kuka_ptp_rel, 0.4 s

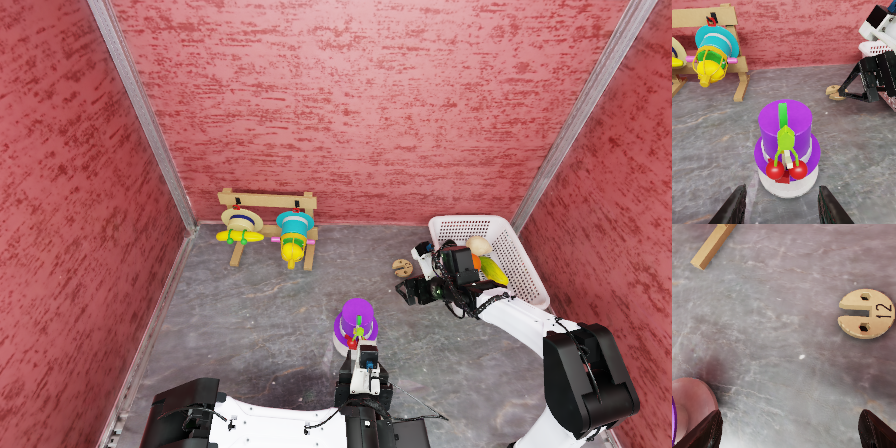R joints 14 98 62 -11 -19 -1, 422 -140 118, 55 46 -70, 46 -86 -21, 78. L joints -86 92 64 -47 -73 -73, 181 14 210, 96 -1 -28, -2 -100 -4, 40. Camera -97 72 888, 69 0 -72, 1 -100 2

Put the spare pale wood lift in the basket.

R: PTP_REL {A1 3.89, A2 8.74, A3 11.89, A4 -8.41, A5 13.79, A6 13.39}
R: GRIP(77.3)
L: GRIP(40.2)
